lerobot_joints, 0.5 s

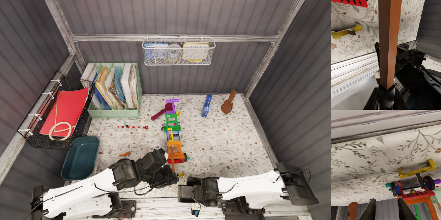R joints 86 82 47 -50 31 -87, 99 -74 80, 52 6 -85, 10 99 13, 30. L joints -66 56 49 -40 14 -73, 77 26 197, 3 -70 -71, 3 -71 70, 17. Camera -107 67 894, 63 -1 -78, -2 -100 0
{"right_j1.pos": 86.1, "right_j2.pos": 81.6, "right_j3.pos": 47.3, "right_j4.pos": -50.2, "right_j5.pos": 31.3, "right_j6.pos": -87.3, "right_grip.pos": 34, "left_j1.pos": -65.5, "left_j2.pos": 56.2, "left_j3.pos": 48.7, "left_j4.pos": -40.0, "left_j5.pos": 13.8, "left_j6.pos": -72.6, "left_grip.pos": 19}

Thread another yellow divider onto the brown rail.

{"right_j1.pos": 92.4, "right_j2.pos": 88.2, "right_j3.pos": 48.8, "right_j4.pos": -46.4, "right_j5.pos": 38.3, "right_j6.pos": -96.5, "right_grip.pos": 34, "left_j1.pos": -65.5, "left_j2.pos": 56.2, "left_j3.pos": 48.7, "left_j4.pos": -40.0, "left_j5.pos": 13.8, "left_j6.pos": -72.6, "left_grip.pos": 0}
